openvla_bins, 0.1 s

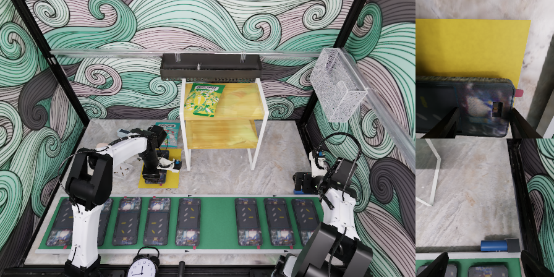R 367 145 858, -1 -5 100, 100 1 2, 89. L -218 156 983, 1 65 76, 1 76 -65, 58. Camera 887, 1 -65 -76

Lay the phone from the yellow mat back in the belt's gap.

128 128 128 128 128 128 247 130 127 118 128 128 128 48
